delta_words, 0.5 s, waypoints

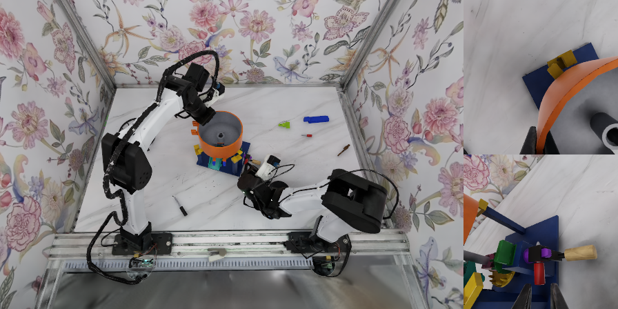R 70 822 420, -15 41 90, 75 64 -17, 18. L -87 713 563, 25 92 29, 71 3 -71, 6. Camera 903, 0 87 50, 100 0 0

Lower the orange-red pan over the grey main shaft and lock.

R right 0 open 1 L left 1 down 16 near 1 tipleft 1 close 6
